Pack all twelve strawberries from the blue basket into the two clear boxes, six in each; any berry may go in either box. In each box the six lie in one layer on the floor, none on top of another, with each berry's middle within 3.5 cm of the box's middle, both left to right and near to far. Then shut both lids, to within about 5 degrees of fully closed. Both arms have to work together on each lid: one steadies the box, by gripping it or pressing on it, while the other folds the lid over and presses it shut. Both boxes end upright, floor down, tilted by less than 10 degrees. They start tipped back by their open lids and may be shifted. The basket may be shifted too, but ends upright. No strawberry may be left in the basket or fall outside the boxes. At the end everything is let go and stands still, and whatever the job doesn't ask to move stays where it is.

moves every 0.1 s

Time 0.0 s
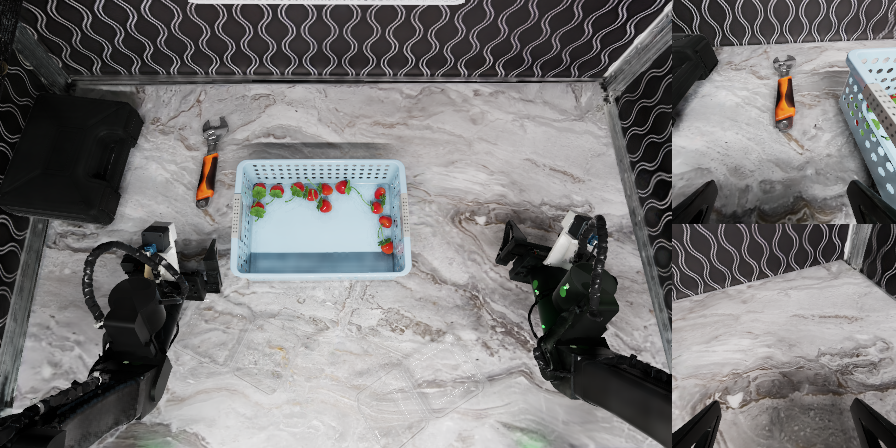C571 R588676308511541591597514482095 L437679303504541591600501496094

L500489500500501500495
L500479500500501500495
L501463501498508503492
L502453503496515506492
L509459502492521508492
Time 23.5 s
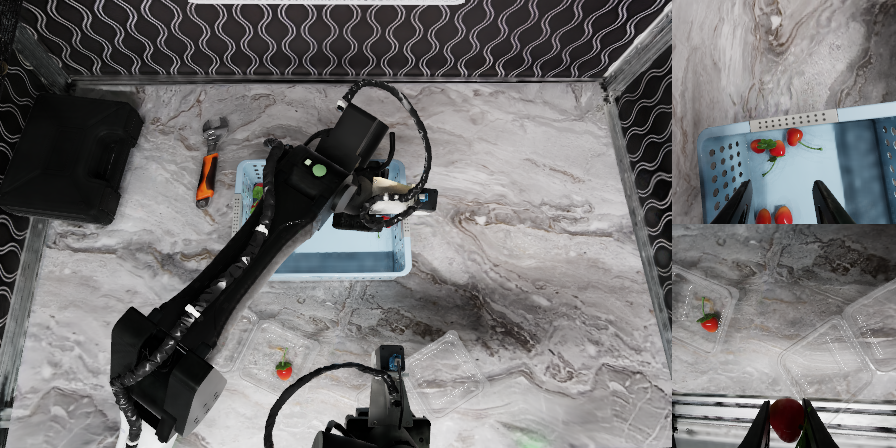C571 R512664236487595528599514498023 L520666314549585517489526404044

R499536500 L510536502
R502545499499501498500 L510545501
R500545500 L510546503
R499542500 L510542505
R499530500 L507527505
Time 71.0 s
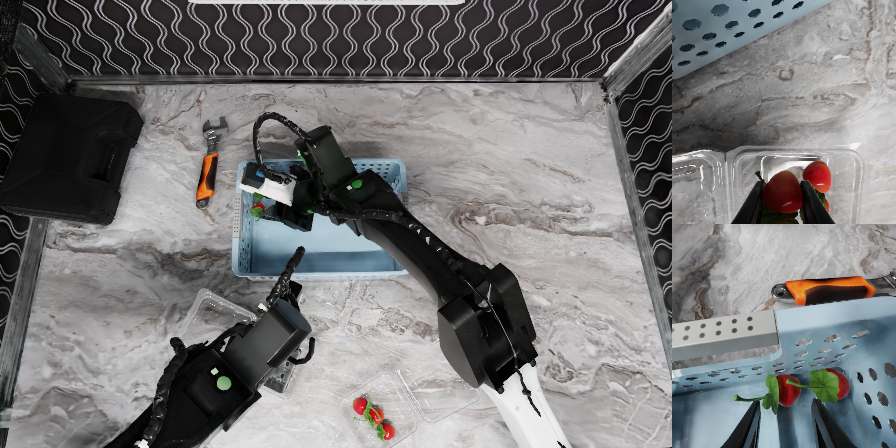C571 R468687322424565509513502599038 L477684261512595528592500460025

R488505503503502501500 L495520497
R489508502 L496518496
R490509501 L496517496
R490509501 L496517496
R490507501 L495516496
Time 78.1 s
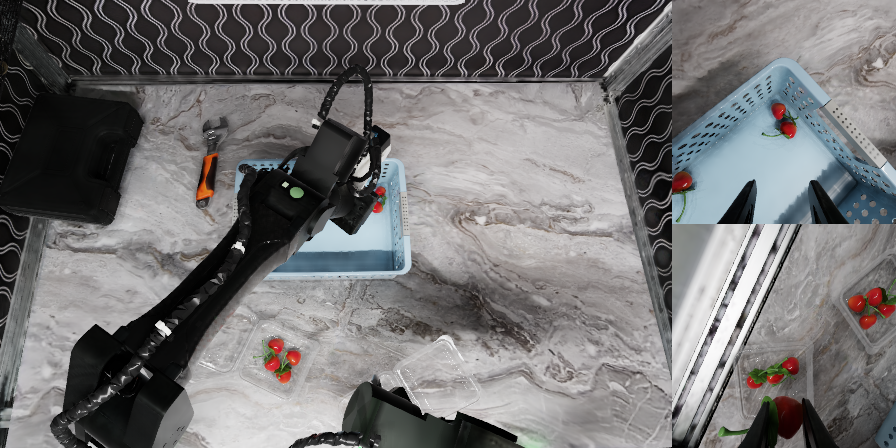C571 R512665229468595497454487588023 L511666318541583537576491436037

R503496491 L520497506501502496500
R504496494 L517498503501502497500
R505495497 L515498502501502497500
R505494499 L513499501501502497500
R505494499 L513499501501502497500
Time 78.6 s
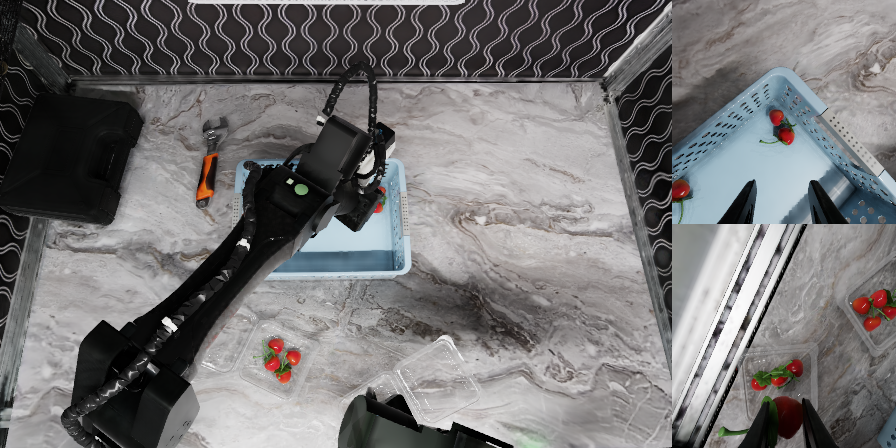C571 R512665228469595498454487588023 L513666319542583537575490435037

R505495499 L513499501501501497500
R505495499 L513499501
R504495499 L512498502
R502497499 L509497503
L504496504
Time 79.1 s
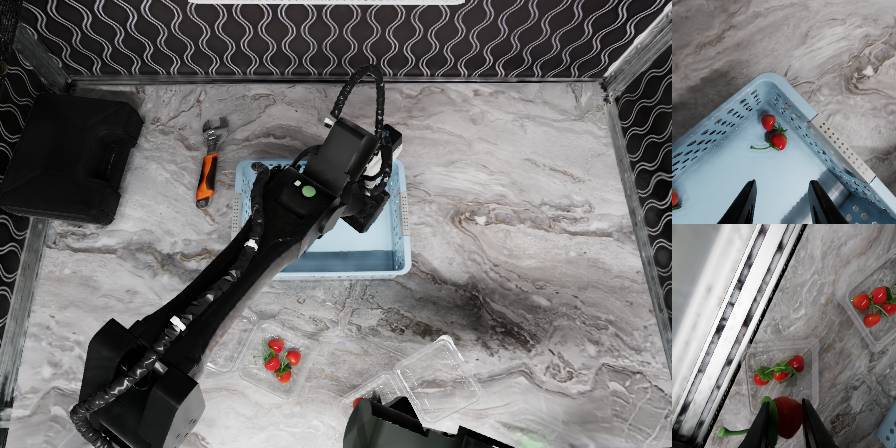C571 R513664227469595499454486588023 L516667319544582536574489434037

L501497503
R499498501 L500498502
R498498501
R498498501
R498498501
R498498501
R498498501
R498498501
R498498501
R498499501
hold
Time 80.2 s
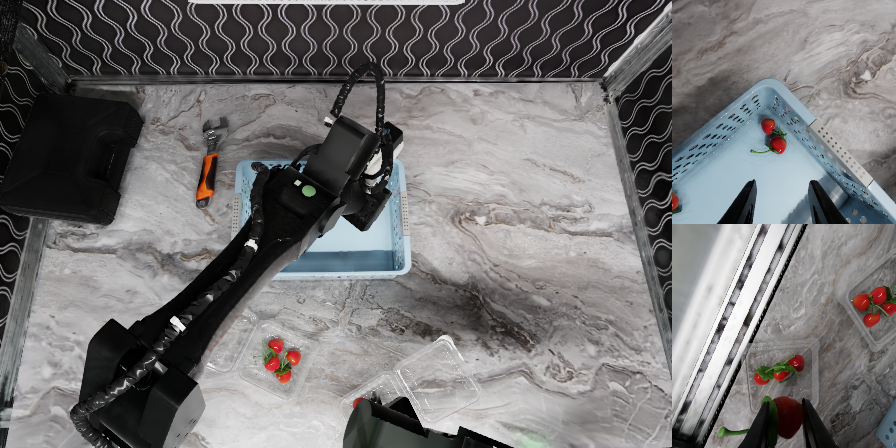C571 R513664227469595499454486588023 L516666319545581537574489434037

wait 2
R499514501498498495500 L502513501500501501500
R498527502497498489500 L504525503
R499540502495497485500 L506538505499502501500
R500545502495496483500 L507547504
R501530502497497489500 L504538501
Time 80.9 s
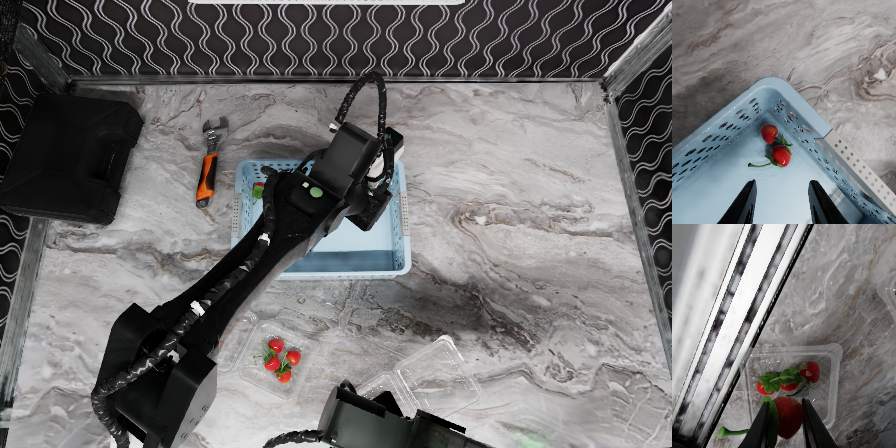C571 R513675227485599493452499588023 L518675322545582537574489434037

R499526502499497495500 L505533500
R499523502 L507526501
R501527502 L508526502
R506527500500499497500 L506525499
R507525499500499497500 L504524497
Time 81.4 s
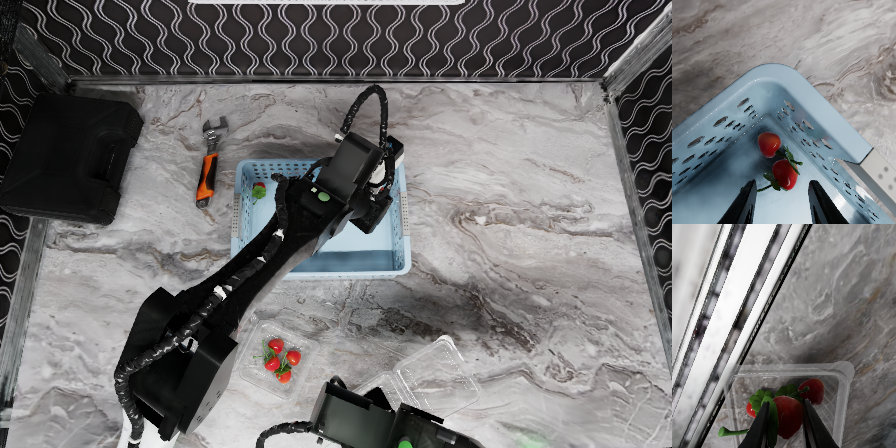C571 R511682228486599493451499587023 L519683324545581537574489434037

R505522499 L504520497
R506522499 L504519497
R507522498499499497500 L503520497
R508521498499499497500 L503519496
R508520498499499497500 L503518496
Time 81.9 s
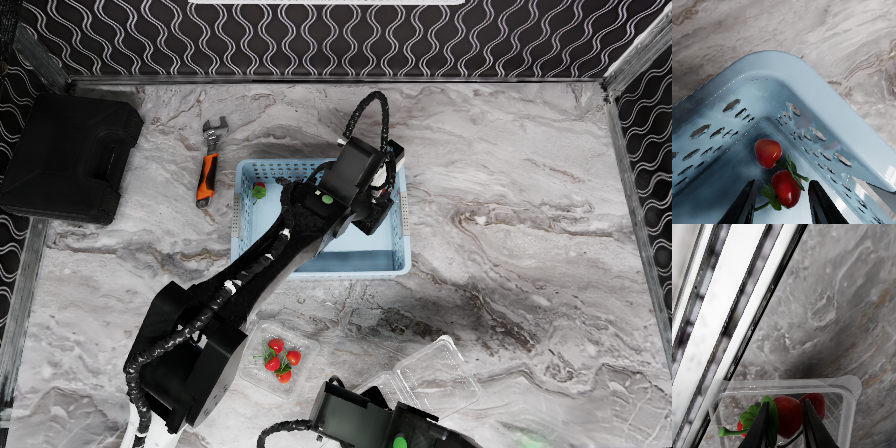C571 R510686228485599494451498587023 L520687324545581537574489434037

R509520498499499496500 L503516497
R509519498499499496500 L503515497
R509516498499499496500 L502512496
R510513497499499496500 L502509496
R510511497499499496514 L501507496500501501495
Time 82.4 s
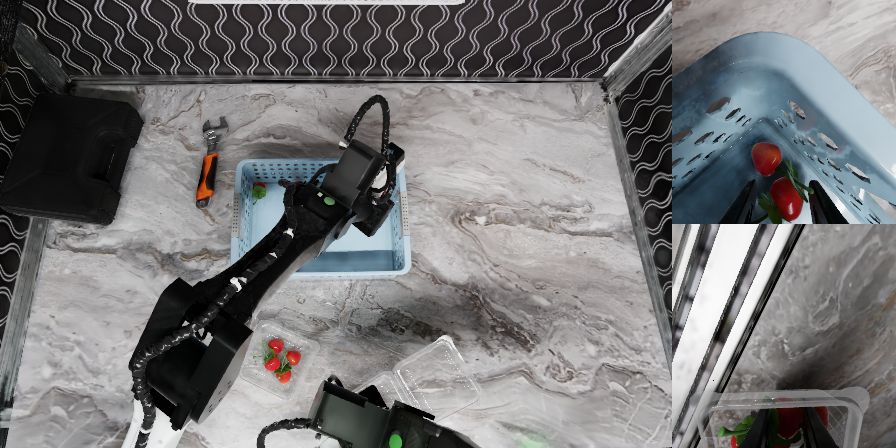C571 R510689229485599494451498587025 L521690325545581537574489433037

R511511497499499496506 L501507496500501501495
R511511497499499496500 L501507496500501501492
R511511497499499496500 L500508495499501501492
R510509497499499496500 L500508495499501501492
R506505499 L499507496499501501492
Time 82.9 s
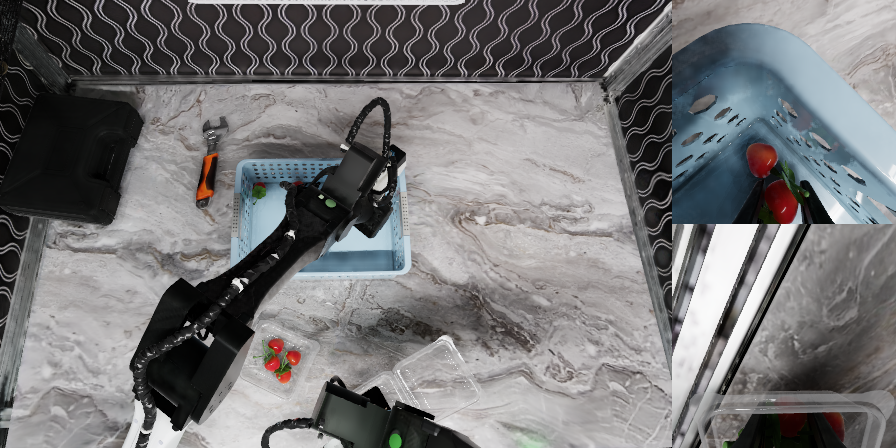C571 R512691228487599493450499587029 L522690324546581537574489433025

R503502500 L499505498499500501492
L499504498499500501492
L498504498499500501495
L498504498499500501495
L499503498499500501506
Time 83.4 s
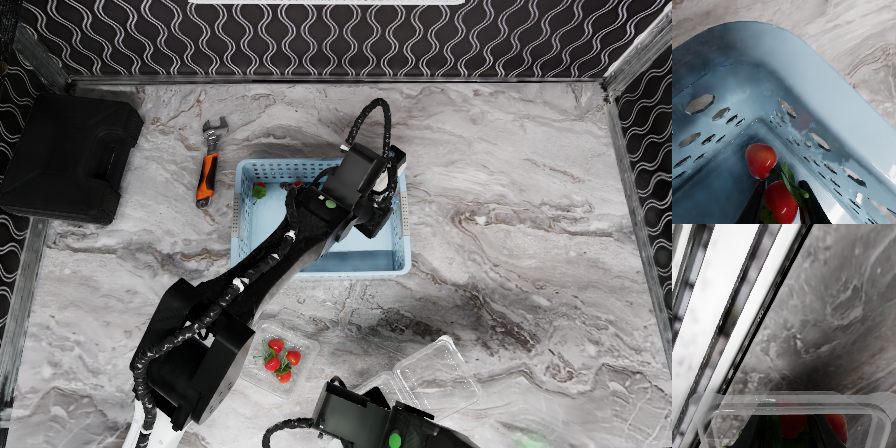C571 R512691228488599493449500586029 L522690324546581537573489433022

L498503498
L498503498
L498503498
L498503498
L498503498
L499503498
R500490500 L496494497
R500480500 L494485495
R500461500500500500515 L489467491
R497443501500500502515 L485450488
R496433501501507505509 L481429486499501501500
R501434499501514505500 L483410490501501500500
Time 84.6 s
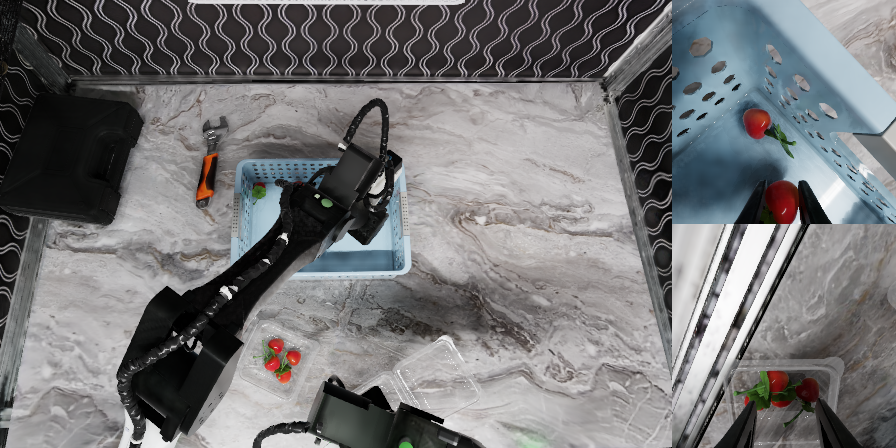C571 R510677229484599494451497587044 L517686318541586530573488433022

R507457496499513502500 L490418498503501498500
R509466501499517501500 L487423498503501498500
R508470506499521503500 L480433492501501499500
R507469519501525506500 L471444484499501501500
R505468531502527509500 L467446482500501500500
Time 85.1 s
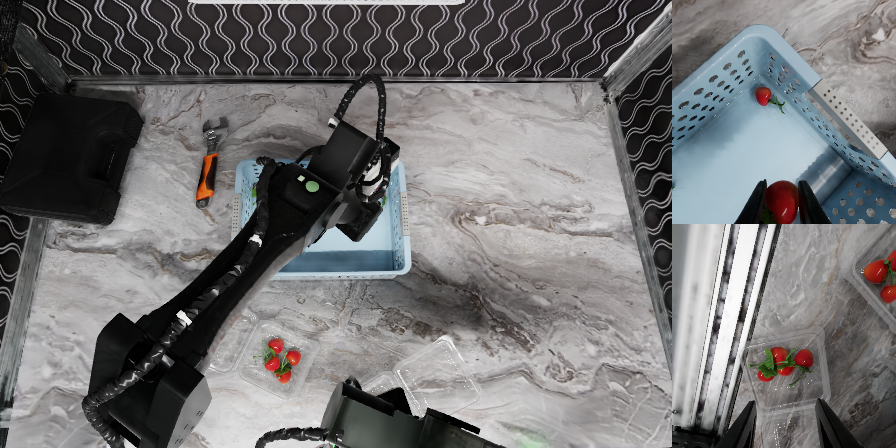C571 R513667231481598498471497596044 L511670313538589526573489432022

R506475540503526509500 L466451480501502499500
R505482543502523508500 L464462477
R505487543503522508500 L465471476501502499500
R502487545504521510500 L466475477501502499500
R499487546504522511500 L468473480502502498500
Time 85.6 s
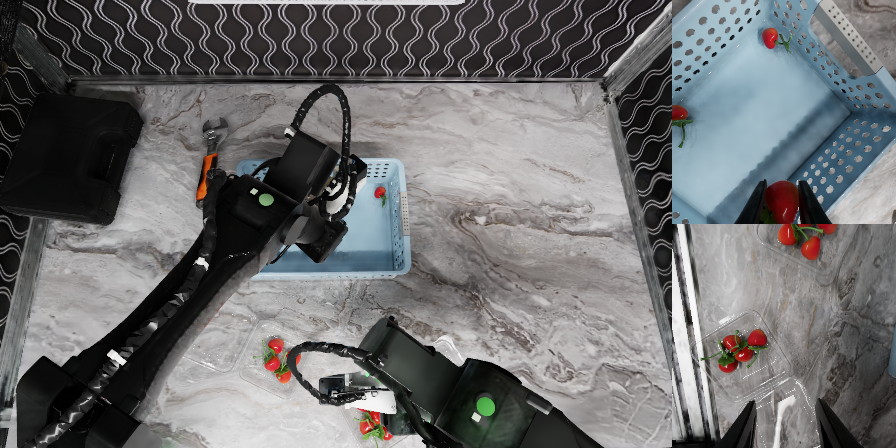C571 R519664247477597505502495600044 L497666302533592519572489432022

R498488547504522511500 L468472480503502497500
R495489548504522511500 L467472480503502497500
R491490549504522511500 L468473480503502498500
R486488550505523512500 L469475479503502498500
R484487551506524512500 L469477478502502498500
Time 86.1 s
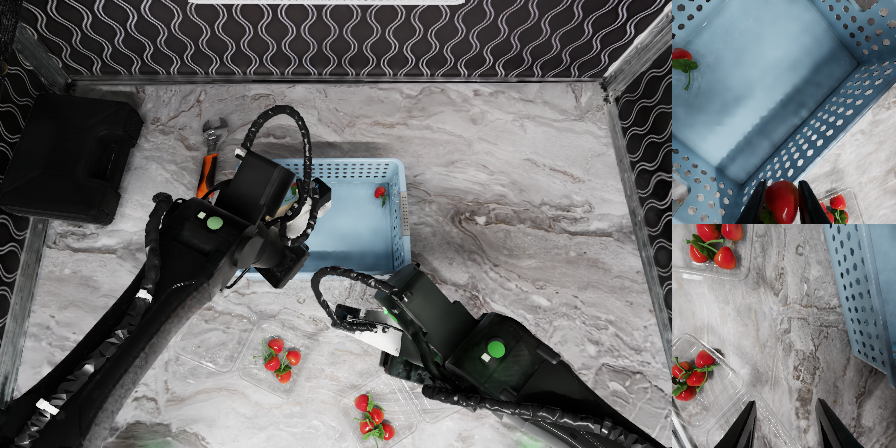C571 R520666263473595514530494595044 L483665292530594515571488431022

R481486552506524512500 L468479477502502498500
R480486554506525512500 L468479477502502499500
R478487554506525512500 L470480475501503499500
R477487553507526512500 L472481472501503499500
R474487552507525511500 L476484468500503500500
